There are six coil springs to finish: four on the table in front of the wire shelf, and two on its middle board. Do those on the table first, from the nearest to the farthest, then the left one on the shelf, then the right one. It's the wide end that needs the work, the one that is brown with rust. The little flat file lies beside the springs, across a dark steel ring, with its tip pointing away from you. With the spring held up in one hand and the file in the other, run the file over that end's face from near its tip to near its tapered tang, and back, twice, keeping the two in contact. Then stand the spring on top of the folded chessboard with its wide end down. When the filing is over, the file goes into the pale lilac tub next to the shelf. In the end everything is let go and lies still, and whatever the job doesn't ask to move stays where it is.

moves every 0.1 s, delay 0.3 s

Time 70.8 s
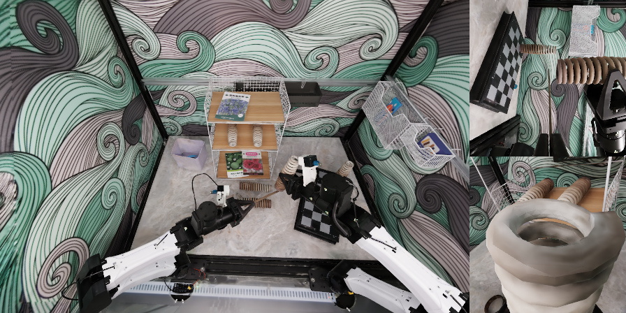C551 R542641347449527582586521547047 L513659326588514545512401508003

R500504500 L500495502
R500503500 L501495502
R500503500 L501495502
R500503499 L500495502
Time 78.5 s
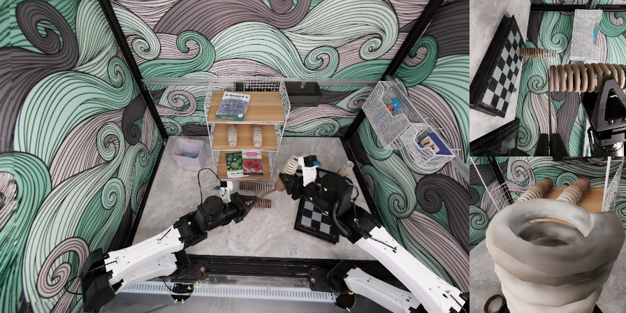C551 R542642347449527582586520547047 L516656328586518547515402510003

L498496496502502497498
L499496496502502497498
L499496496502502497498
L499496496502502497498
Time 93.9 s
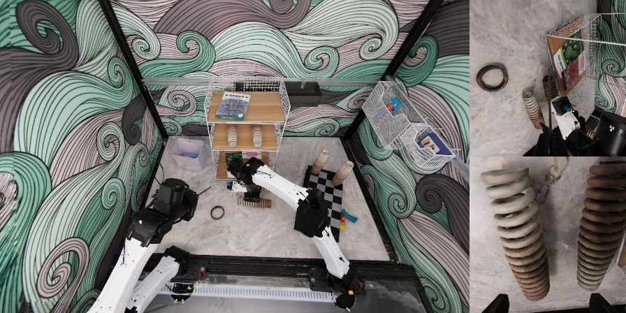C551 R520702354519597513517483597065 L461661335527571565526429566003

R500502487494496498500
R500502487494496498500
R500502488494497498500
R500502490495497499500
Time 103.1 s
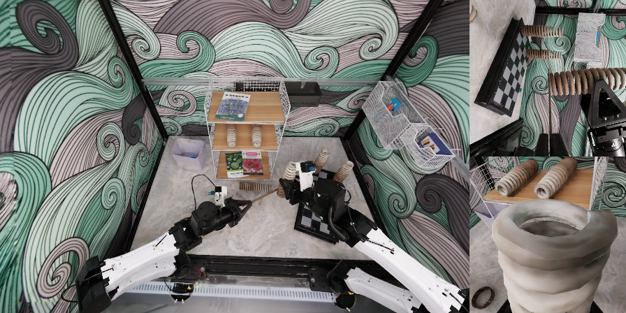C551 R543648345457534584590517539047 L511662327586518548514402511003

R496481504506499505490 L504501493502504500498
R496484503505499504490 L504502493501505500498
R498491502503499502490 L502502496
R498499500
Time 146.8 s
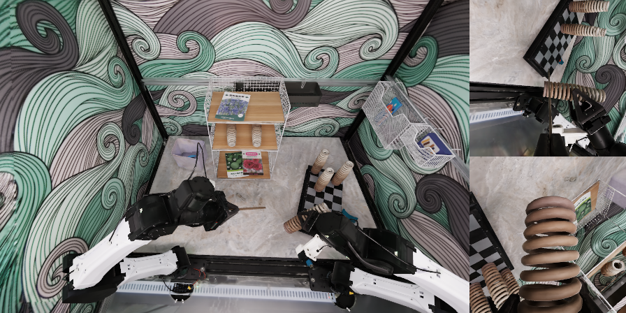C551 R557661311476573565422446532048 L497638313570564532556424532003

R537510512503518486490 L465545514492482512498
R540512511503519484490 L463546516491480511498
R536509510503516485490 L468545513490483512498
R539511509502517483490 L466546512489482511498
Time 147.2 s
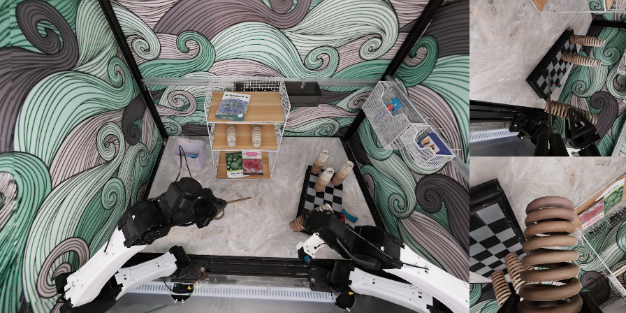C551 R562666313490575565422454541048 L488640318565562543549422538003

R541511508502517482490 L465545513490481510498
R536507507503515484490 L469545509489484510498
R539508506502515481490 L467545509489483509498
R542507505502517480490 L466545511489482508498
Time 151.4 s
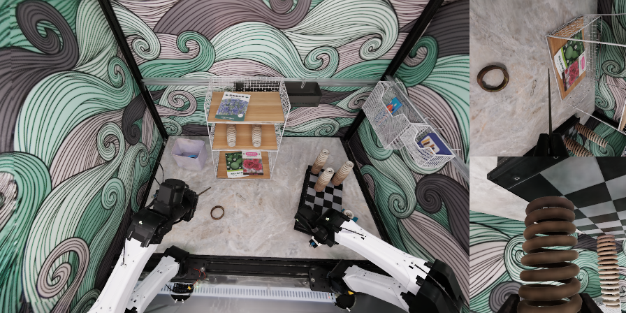C551 R600688316568561540448502585048 L461662335526571565526430566003

R496511504
R496511504
R496511504
R496511503
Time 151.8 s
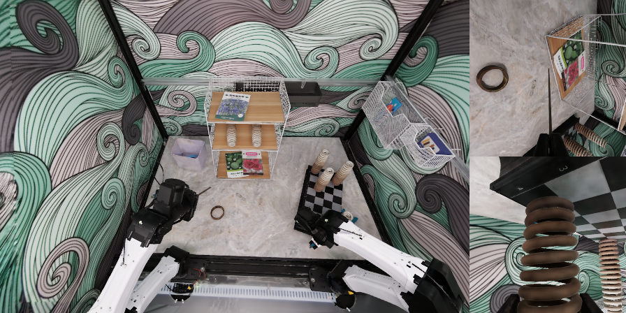C551 R600690316569561540448503585048 L461661335526571565525429566003

R496512503
R500500500500500500490
hold
hold
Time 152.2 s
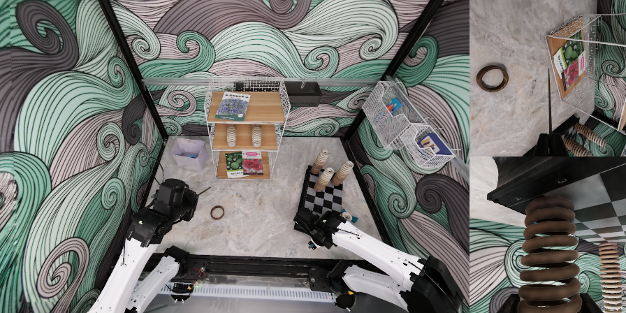C551 R600692316569560540448502585048 L461661335526571565525429566003

hold
R499500500500500500519
R499501500500500501519
R499501500500500501516
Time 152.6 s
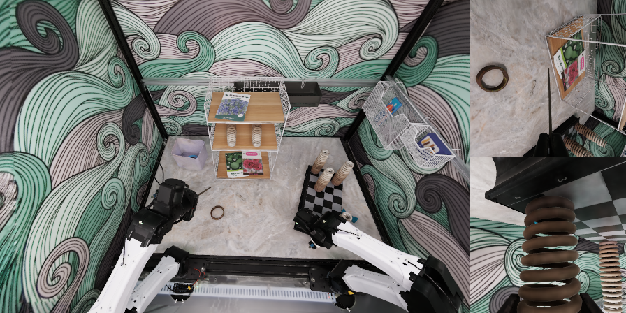C551 R600692316569560541448502585048 L461661335526571565525429566003

R497504499499500503500
R496505499498500504500
R496506499498500504500
R482504493499502507500
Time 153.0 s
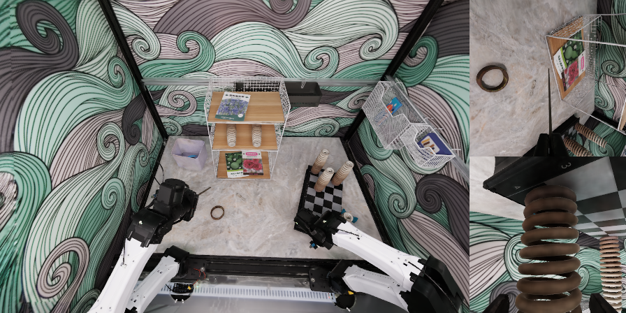C551 R601691316571557542448502585065 L461661335526571565525429566003

R468502488501503511500
R472501488500503509500
R478503487503509512500
R481505488505514517500
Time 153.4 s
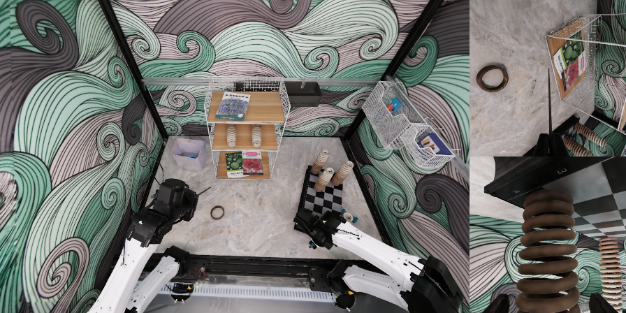C551 R598691316569559542447500585065 L461661335526571565525429566003

R476505493507514521500
R476505497507515522500
R477506501508514523500
R475505505509513524500
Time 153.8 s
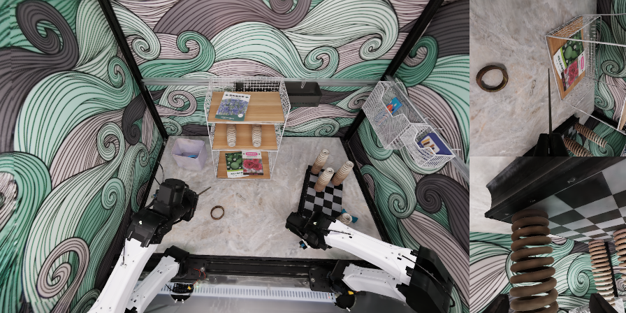C551 R590690314563566542452489587065 L461661335526571566525429566003

R472504510510512525500
R469501514512512526500
R466497519513512527500
R465495522514512527500
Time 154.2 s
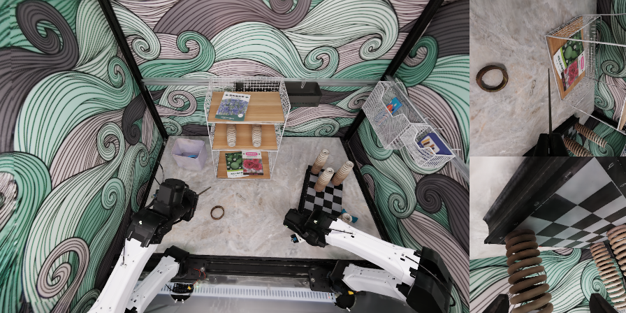C551 R584691315554574541467474591065 L461661335526571566525429566003

R462491525514511527500
R460490527515511527500
R457488528515511526500
R456487530515511526500
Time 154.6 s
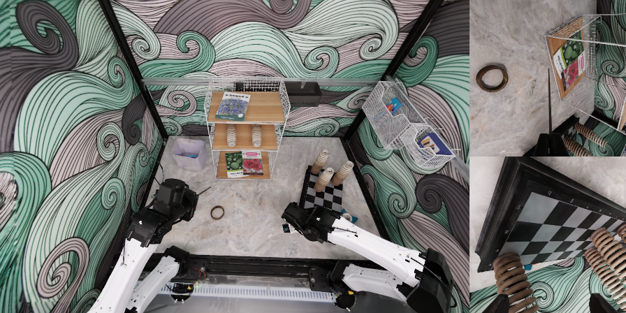C551 R576689320541579546484457589065 L461661335526571566525429566003

R465491523511508520500
R464490524511508520500
R461488525512508521500
R464490523511506519500
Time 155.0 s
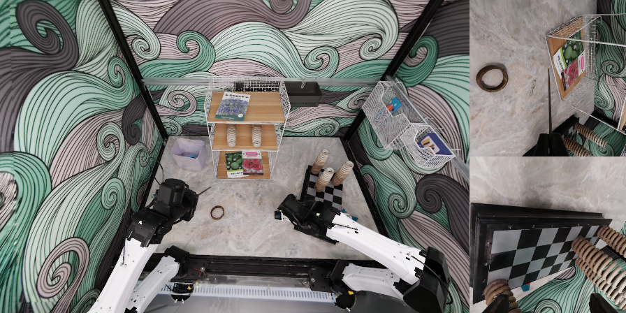C551 R566684327530579553502444583065 L461661335526571566525429566003

R460487524512506521500
R457486525513507521500
R459486524511506520500
R457485526513507521500
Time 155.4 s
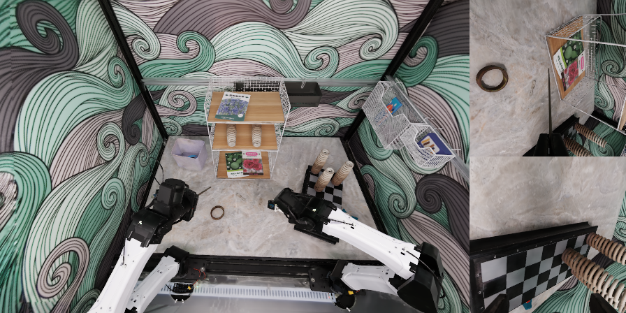C551 R559680334523577560518437575065 L461661335526571566525429566003

R457484528513508522500
R460485525512507520500
R459483528514508521500
R458481529515509522500
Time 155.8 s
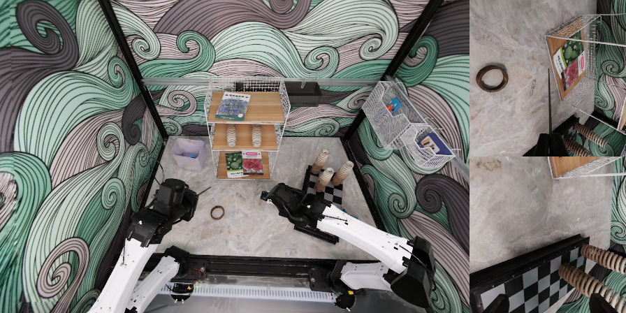C551 R550677339516575564530434569065 L461661335526571566525429566003

R462483527514508519500
R460481529514508521500
R459480531515509522500
R463482527514508520500
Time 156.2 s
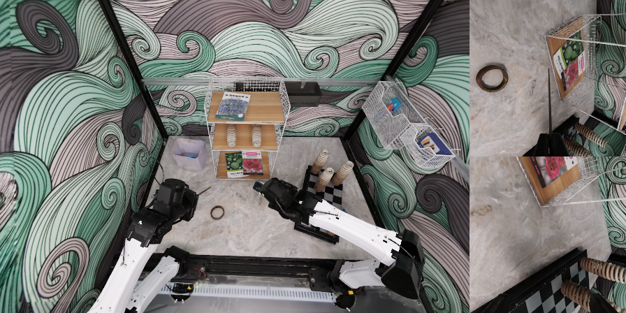C551 R541674346510571570544433560065 L461661335526571566525429566003

R460481529515508522500
R459480529516509523500
R464480526514508521500
R462478527515508523500
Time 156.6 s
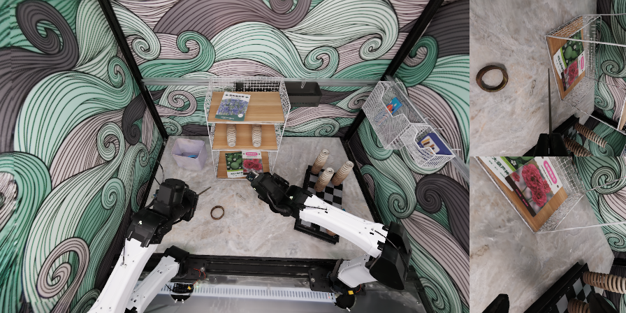C551 R533671353506565576557435551065 L461661335526571566525429566003

R460477528516509525500
R466480524514507521500
R463479524515508523500
R462477524516508524500
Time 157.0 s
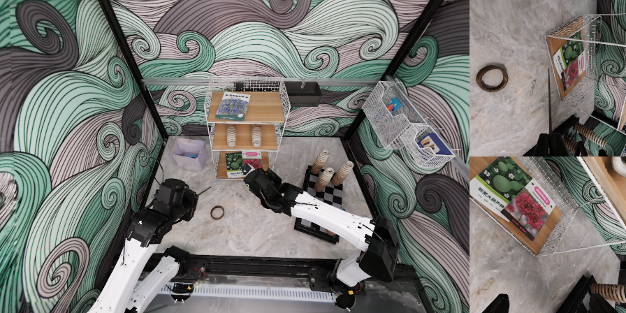C551 R525667359503558582569440540065 L461661335526571566525429566003

R457473527518509528500
R455472528518510530500
R458472526518510531500
R459471525518510532500
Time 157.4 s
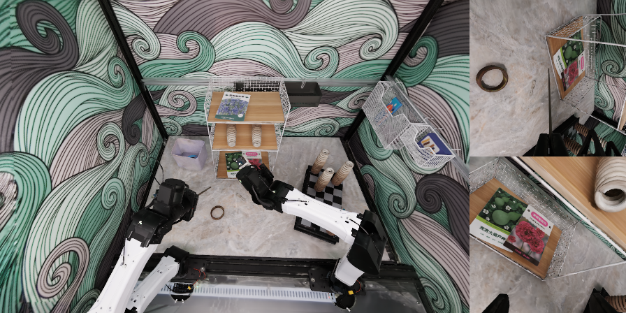C551 R516664365501549587580448529065 L461661335526571566525429566003

R462473523518509532500
R466474521517509530500
R472478517515507526500
R477481515512506523500
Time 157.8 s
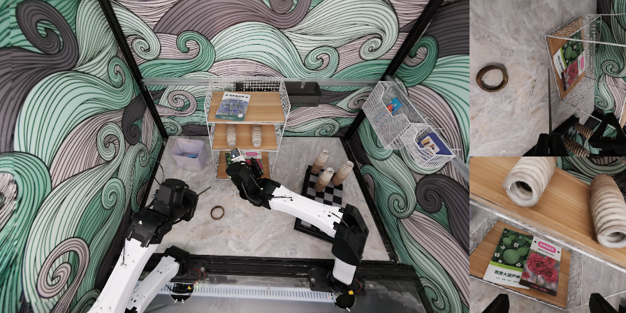C551 R506659373500537593592463515065 L461661335526571566525429566003

R481484514510504520500
R482486513509503517500
R485489512508503515500
R486491512508502513500
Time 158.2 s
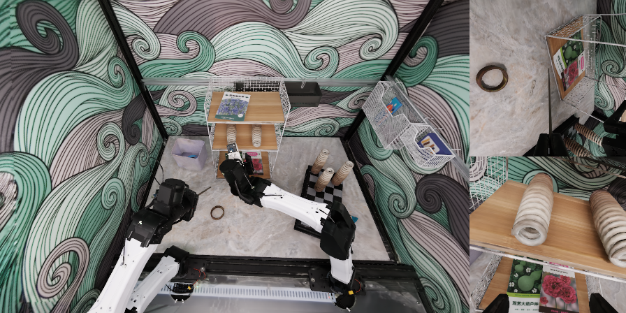C551 R500655378500528596598479506065 L461661335526571566525429566003

R487492512507502513500
R488492513507502513500
R489492513507502513500
R491493510506502511500
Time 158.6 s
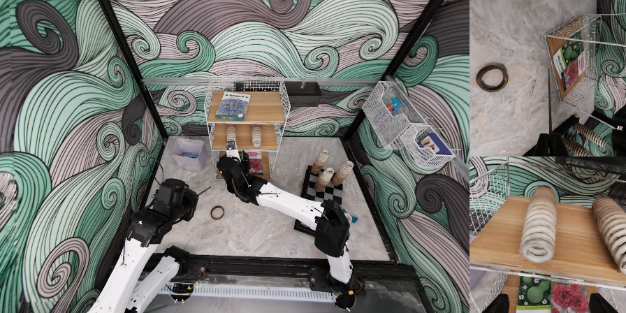C551 R497653380500524597599487504065 L461661335526571566525429566003

R492494507505502509500
R494494506505502508500
R495495506505501508500
R495497505504501507500
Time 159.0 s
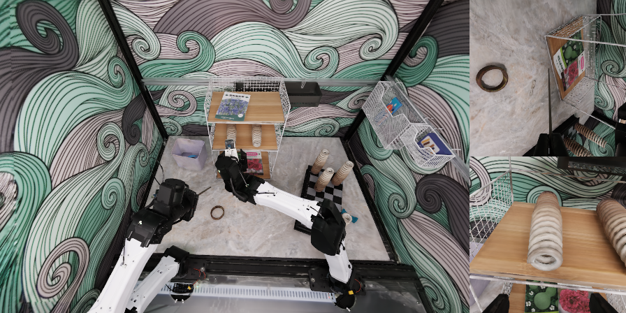C551 R495652382499522598600491502065 L461661335526571566525429566003

R494497505504501507500
R495498505504501506500
R496498504503500505500
R498495502503500504500
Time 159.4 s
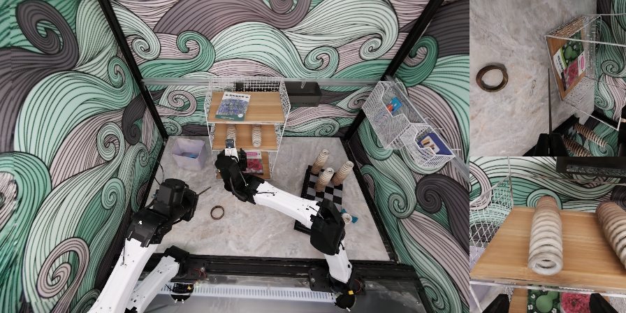C551 R494651382500520598600494502065 L461661335526571566525429566003

R500494501
R500497500
hold
hold
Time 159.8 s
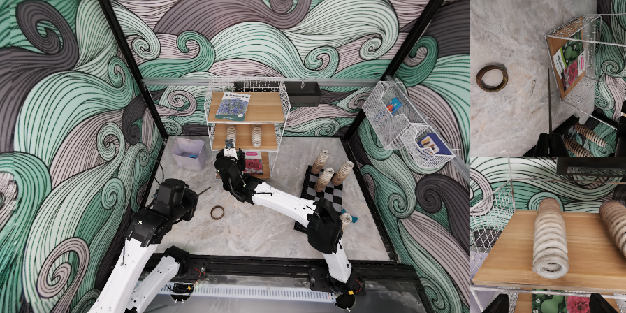C551 R493651384499517599600498501065 L461661335526571566525429566003

R501501499
R502501499
R502501499
R501501499
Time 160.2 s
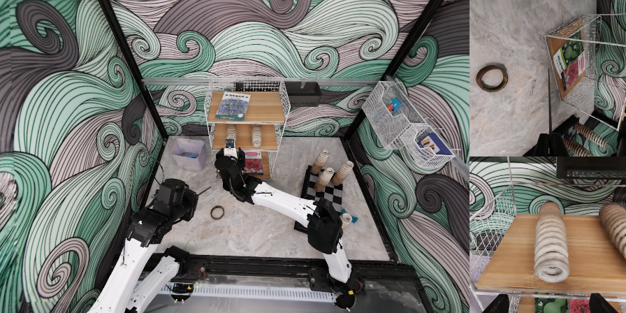C551 R493651384499516599600499501065 L461661335526571566525429566003

R501501499
R501501499
R501501499
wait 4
R501497515
R501495527
R500494532
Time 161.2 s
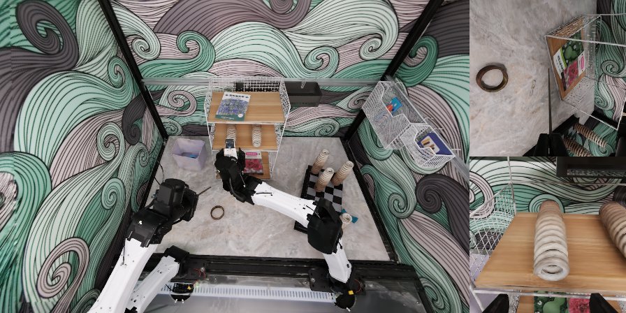C551 R493651384499517599600499501065 L461661335526571566525429566003

R495501532
R491510525498497498500
R488514522497496497500
R487512514498495497500
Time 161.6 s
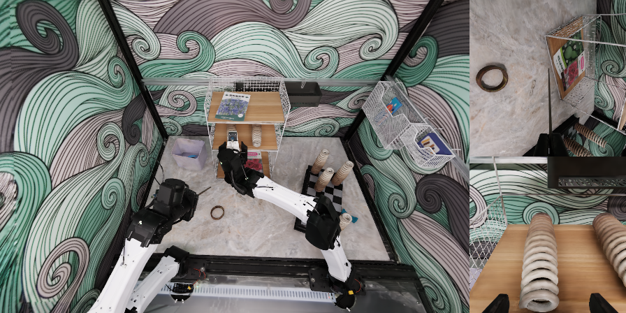C551 R496647391502515599600501497065 L461661335526571566525429566003

R488509512498496498500
R490507512499496499500
R491506514499497500500
R492509514499497499500
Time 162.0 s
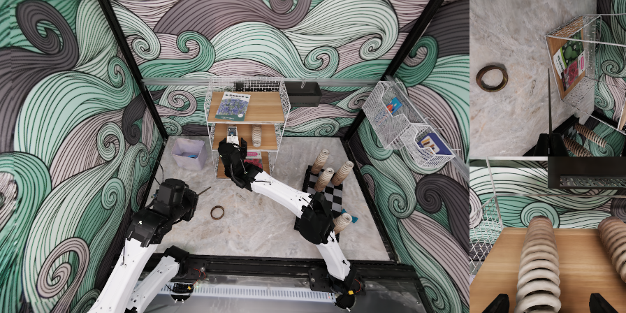C551 R496649396502517599600499498065 L461661335526571566525429566003

R491509513499497499500
R491510512499497499500
R491509511499497499500
R491508509499497499500
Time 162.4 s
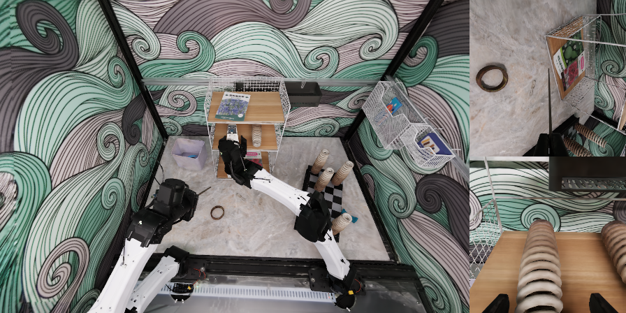C551 R496649399502517599600499498065 L461661335526571566525429566003

R491507506499497499500
R492506505499497500500
R492506504500497500500
R492505504
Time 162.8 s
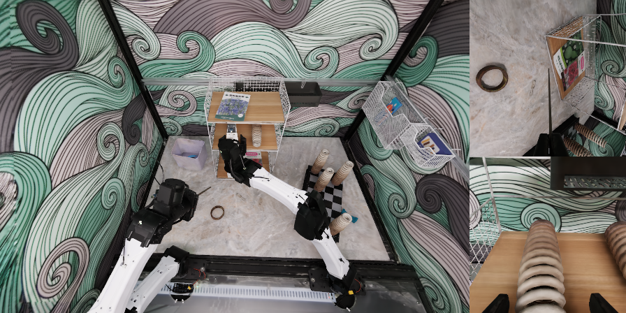C551 R495650401502517599600498498065 L461661335526571566525429566003

R492505505
R493504504
R495503503
R498500501
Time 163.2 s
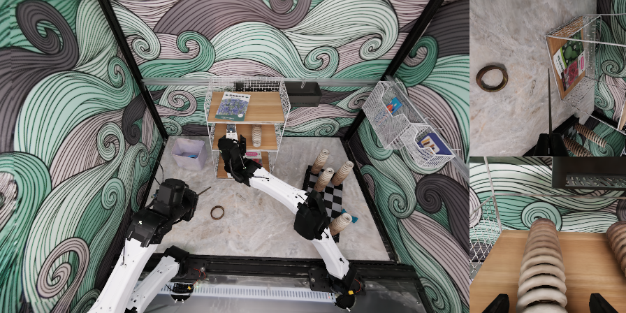C551 R495650402501518598600498499065 L461661335526571566525429566003

R499497500
R500497500
R500498500
hold
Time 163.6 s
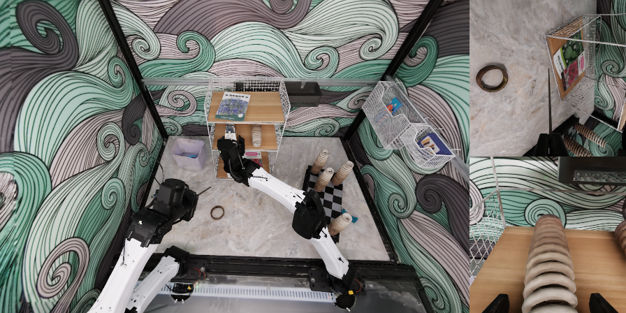C551 R493652403499518598600497501065 L461661335526571566525429566003

hold
hold
R501500500500500500460
R501500500500500500460
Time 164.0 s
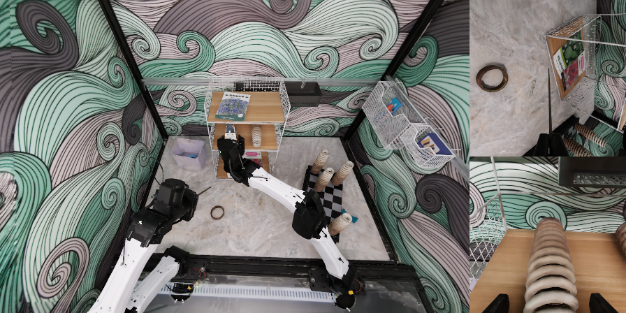C551 R493651403499517598600498501065 L461661335526571566525429566003

R501500500499500500475
R500500500499500500480
R500500499499500500480
R500500499499500500480
